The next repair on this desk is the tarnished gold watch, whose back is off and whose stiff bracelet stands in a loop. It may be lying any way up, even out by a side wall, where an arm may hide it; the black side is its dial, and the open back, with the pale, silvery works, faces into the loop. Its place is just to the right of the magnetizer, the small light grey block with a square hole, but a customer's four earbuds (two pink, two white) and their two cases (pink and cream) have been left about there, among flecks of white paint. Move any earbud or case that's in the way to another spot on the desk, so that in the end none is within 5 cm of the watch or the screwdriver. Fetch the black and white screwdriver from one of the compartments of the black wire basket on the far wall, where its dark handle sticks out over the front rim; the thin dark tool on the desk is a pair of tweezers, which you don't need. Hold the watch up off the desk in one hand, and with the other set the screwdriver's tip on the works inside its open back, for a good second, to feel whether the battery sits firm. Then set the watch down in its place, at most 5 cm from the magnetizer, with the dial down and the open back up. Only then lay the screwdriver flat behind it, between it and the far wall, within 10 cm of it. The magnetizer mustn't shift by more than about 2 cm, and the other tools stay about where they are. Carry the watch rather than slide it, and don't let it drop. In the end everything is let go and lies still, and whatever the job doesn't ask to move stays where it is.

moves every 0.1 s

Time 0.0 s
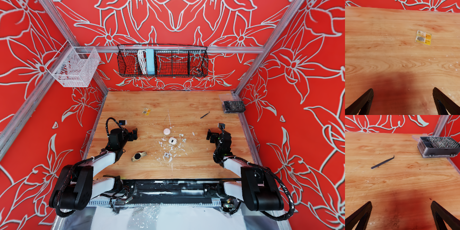C559 R574697342514548587599493488094 L425698343504553585600496498094

R487500496494504503494
R474500492488508507494
R464496490483512510490
R467492490482516511493
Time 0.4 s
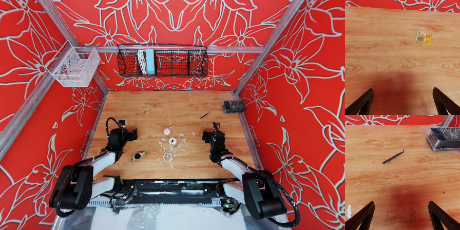C559 R563696341512557581599497487084 L425698343504553585600496498094

R472498485479520511490
R474506478475521510493
R474508475474521510490
R474509474474521509493
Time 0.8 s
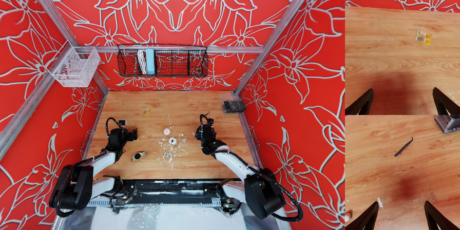C559 R550694339514574566596505474071 L425698343504553585600496498094

R474508473474520509490
R473506473474520508493
R472504474475519509490
R468503474475518509493
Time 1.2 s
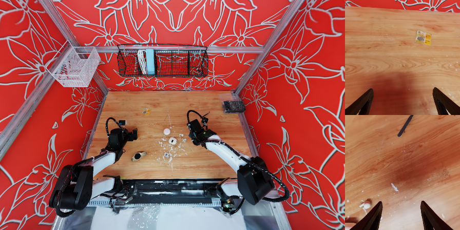C559 R539695335514588545591507458059 L425698343504553585600496498094

R467503472475518510490
R465502472474517510493
R478502476480513507500
R481501477481512506493
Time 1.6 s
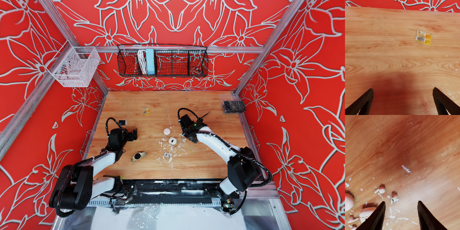C559 R528695331509596526583507445049 L425698343504553585600496498094

R482501477482511505493
R478500481483510505500
R484500484487507503500
R488499484488506502494
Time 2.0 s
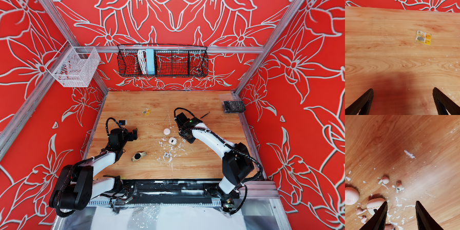C559 R522696327505599514578505438043 L425698343504553585600496498094

R490499485489506502494
R488498488490505502500
R489499489491504501500
R491499489491504501500
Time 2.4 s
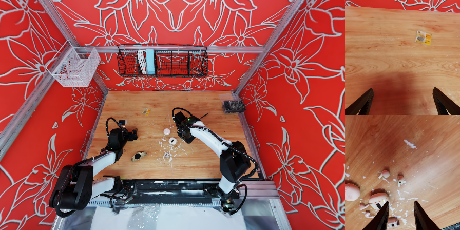C559 R519696326502600507575503434038 L425698343504553585600496498094

R492499489491504501500
R492498489492504501500
R492498490492503500500
R495499491494502499500
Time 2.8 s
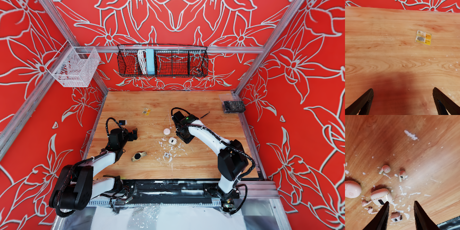C559 R516696325499600502573502432038 L425698343504553585600496498094

R498499492495501498500
R501500492496501498500
R501499493496500498500
R501499494496500498500
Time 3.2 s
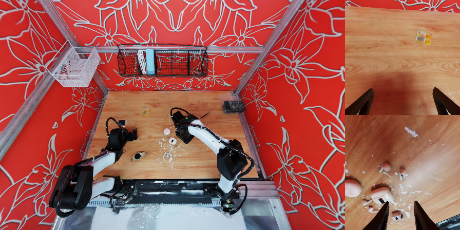C559 R516696324499600501572501431038 L425698343504553585600496498094

R501500494496500498500
R501500495497500498500
R501500496
R500500498
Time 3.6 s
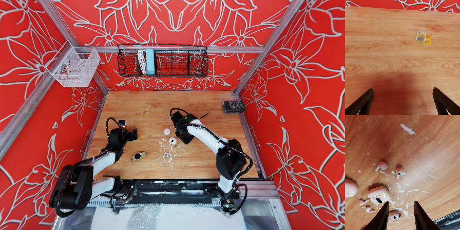C559 R516696323500600498573498431038 L425698343504553585600496498094

R500499500
hold
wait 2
R505511508501502500500
R509520515501505500500
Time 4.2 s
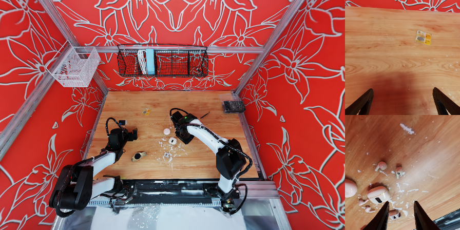C559 R516696323500600498572498431038 L425698343504553585600496498094

R509521514501505500500
R512525514500505499500
R511525512501504499500
R510522511501504500500
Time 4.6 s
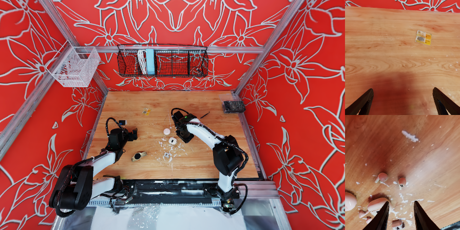C559 R517702326501600497570498428038 L425698343504553585600496498094

R509522507
R507519506
R505518504
R505514503
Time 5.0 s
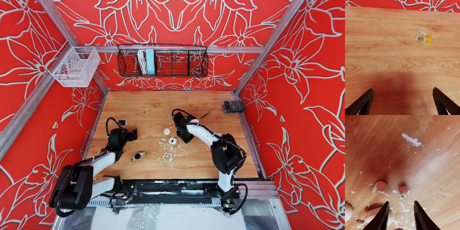C559 R518707328500600498569498427038 L425698343504553585600496498094

R505513502
R506513502
R506515501
R506516501
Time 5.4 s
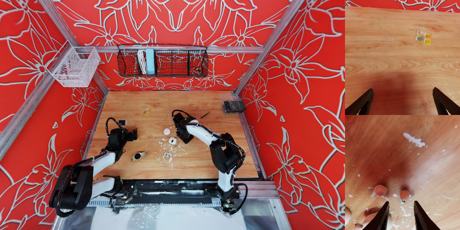C559 R518709328500600498569499427038 L425698343504553585600496498094

R506515501
R506511501
R506508500
R506507500
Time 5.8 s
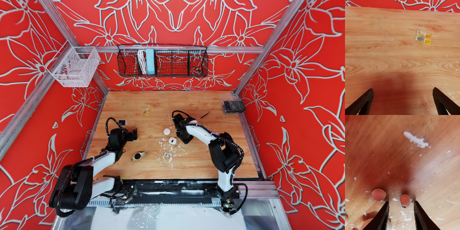C559 R518711328500600498569499427038 L425698343504553585600496498094

R507506500
R507506500
R507506499
R506505500
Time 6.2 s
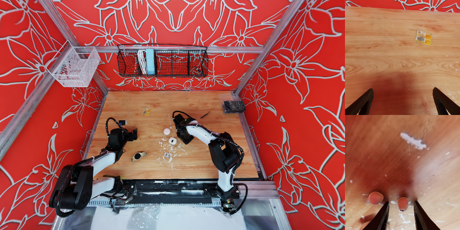C559 R519712328500600498568498427038 L425698343504553585600496498094

R504502501
R502501501
R502501501
R502501501
R502501500
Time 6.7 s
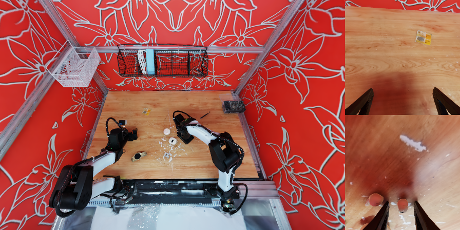C559 R519712328500600498568499427038 L425698343504553585600496498094

R502501500
R502501499
R502501499
R502501499
R502501499
R502501499
R502501499500500499461
R502501499500500499461
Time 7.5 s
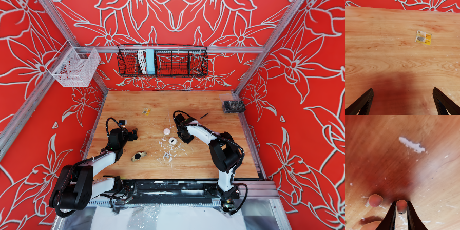C559 R519712328500600498568499426015 L425698343504553585600496498094

R501501499500499499484
R500501499499499499486
R500501498499499499486
R500501498499499499486
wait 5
R500489499
R500477499
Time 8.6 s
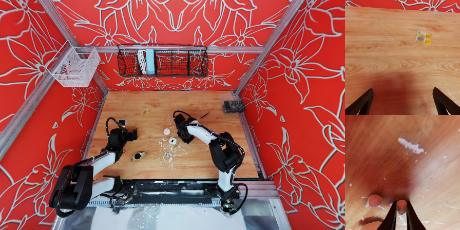C559 R520712328501600497568497426014 L425698343504553585600496498094

R494466506500496500490
R485456517502493501490
R475462528502487502490
R472475531501481501490
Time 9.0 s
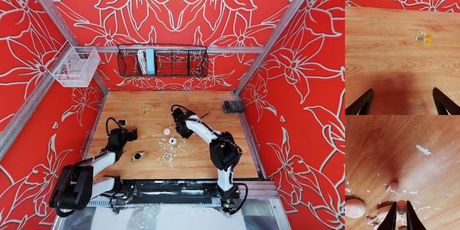C559 R516702335501600499572499431014 L425698343504553585600496498094

R478488521499482500490
R478494518498479500490
R477492518499477500490
R477490518501480502490
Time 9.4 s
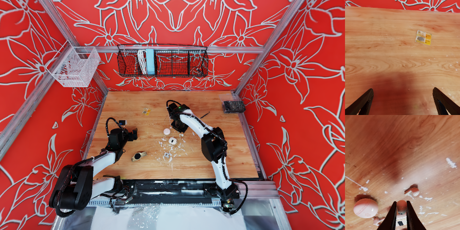C559 R509703343503600497584496445014 L425698343504553585600496498094

R482498511501486502490
R488504503500492502490
R489508504501495502490
R487507506502496503490
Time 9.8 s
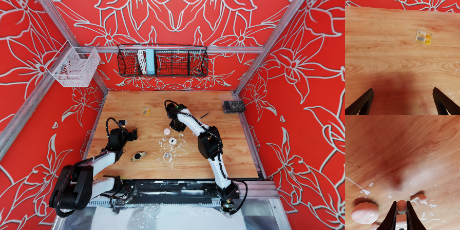C559 R508707344504600495588494452014 L425698343504553585600496498094

R486505508503497504490
R487501507503498504490
R487500506503498504490
R488500505503498504490
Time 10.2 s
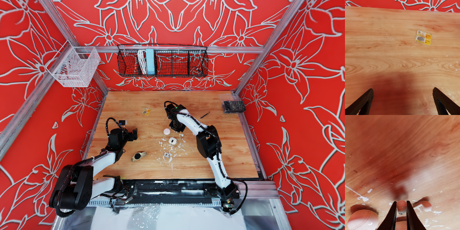C559 R507710345504600495588494453014 L425698343504553585600496498094

R488501505504498504490
R489503504503499504490
R489504502503499503490
R489500503503499503490
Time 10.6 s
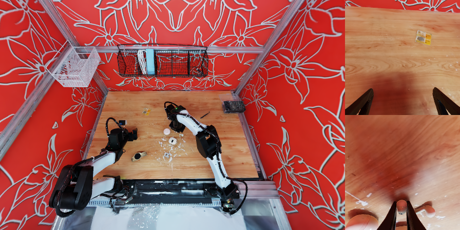C559 R507712345504600496588494453014 L425698343504553585600496498094

R489498503503499503490
R489498503502499503522
R489498503502499503522
R489498503502499504518
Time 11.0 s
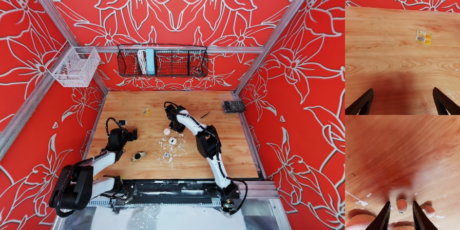C559 R507712345504600496588494453035 L425698343504553585600496498094

R489498503502499504500
R489498503502499504500
R489498502502499504500
R491498501501499503500
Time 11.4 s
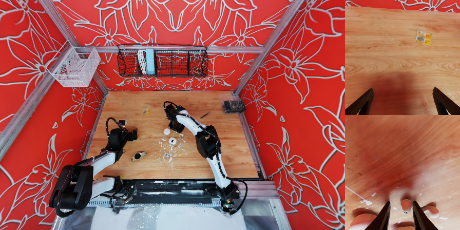C559 R505712346503600498589497454035 L425698343504553585600496498094

R494498500
R498498499
R500498500
R500498500
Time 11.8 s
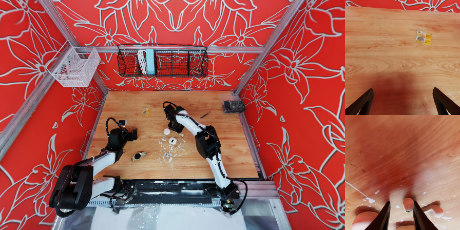C559 R504712345501600498589498454035 L425698343504553585600496498094

R501498501
R501498501
R501498501
R502498500
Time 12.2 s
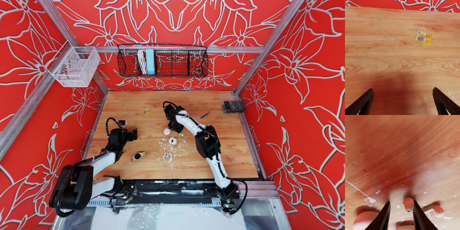C559 R504712346501600498589498454035 L425698343504553585600496498094

R502498500
hold
hold
hold
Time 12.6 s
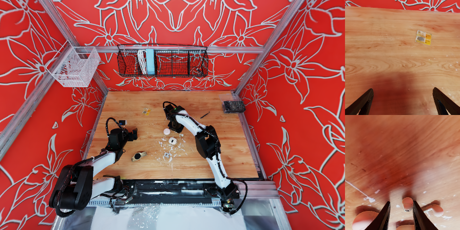C559 R504712345501600497589498454035 L425698343504553585600496498094

hold
R499481499
R499463497
R493454480501498500520
R488455462501496500520
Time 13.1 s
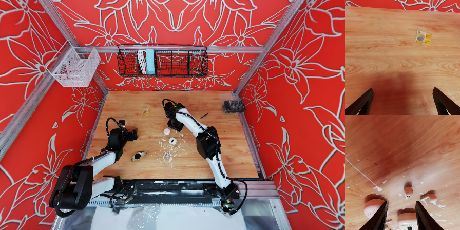C559 R503705344501600498589498455049 L425698343504553585600496498094

R488464453500495499530
R488470460501496500520
R493479473501498501511
R498487481
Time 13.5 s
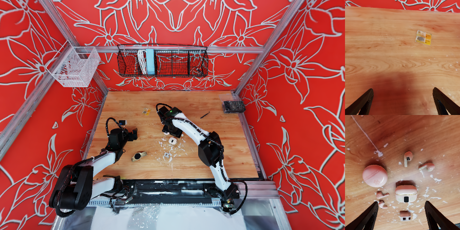C559 R498698332502600497592497462074 L425698343504553585600496498094

R500489485
R500488487502501501500
R497485487
R496485487503500502500
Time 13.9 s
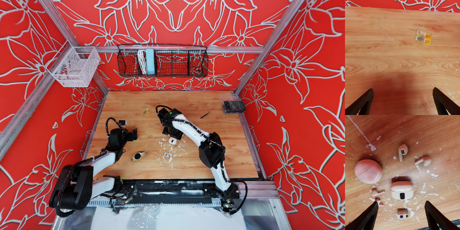C559 R499698329503600496592496462074 L425698343504553585600496498094

R495485489503500502500
R497487490
R498488493
R500489495
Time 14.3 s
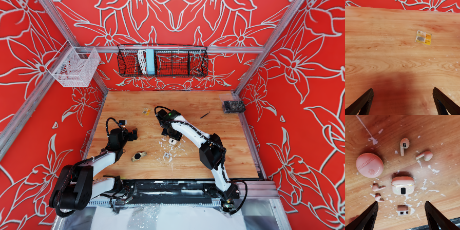C559 R497697327503600496593496462074 L425698343504553585600496498094

R500489496
R500489496
R500489496
R500489496
R500490497
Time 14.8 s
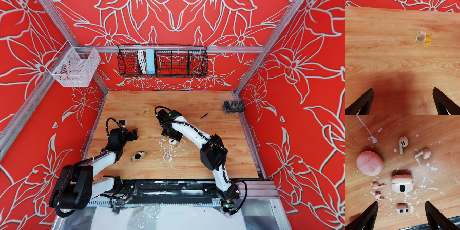C559 R498695326502600497592497462074 L425698343504553585600496498094

R500494499
hold
R500503501
R500503501
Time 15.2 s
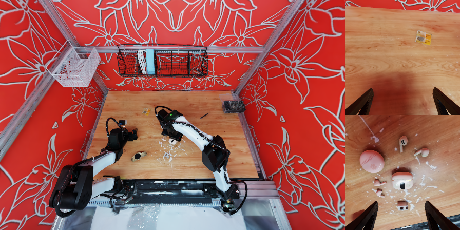C559 R498693326501600498592499461074 L425698343504553585600496498094

R500502501
R500502501
R500502501
R500502501
R500502501
R500502501
R500502501
R500515500499498499500
R501527499499497499500
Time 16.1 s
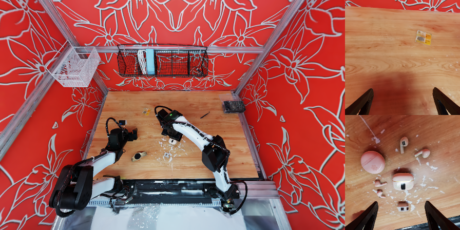C559 R498694326501600499592499461074 L425698343504553585600496498094

R501528498499497499500
R500529499499497499500
R497525502500497501500
R497524502500497500500
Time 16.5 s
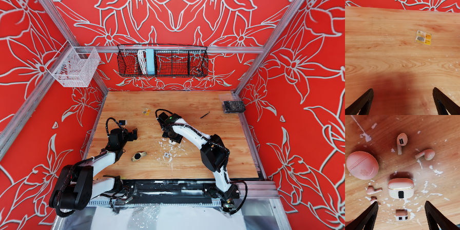C559 R498701325501600498592498462074 L425698343504553585600496498094

R499524501500497500500
R498523501
R499521500
R499516501
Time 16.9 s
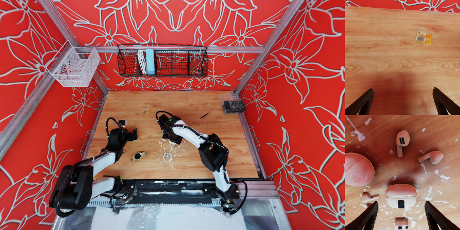C559 R498706325501600499593499462074 L425698343504553585600496498094

R499515500
R500515500
R501517499498498498500
R501518498498498498500
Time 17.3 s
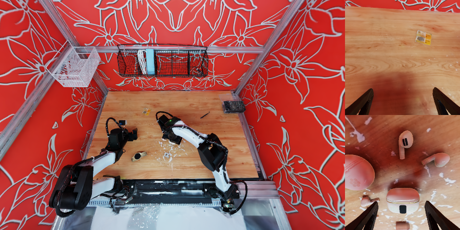C559 R498708326500600499593499463074 L425698343504553585600496498094

R501517498498498498500
R502514498498498499500
R501511498
R502509498
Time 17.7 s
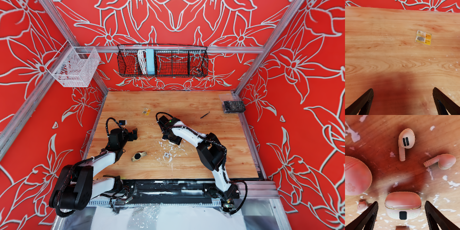C559 R497710326501600499593499463074 L425698343504553585600496498094

R502508498498498499500
R502508497498498499500
R502508497498498498500
R502508498
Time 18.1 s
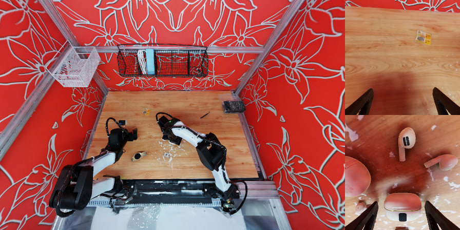C559 R498711325501600499593498464074 L425698343504553585600496498094

R501505498
R501502499
hold
hold
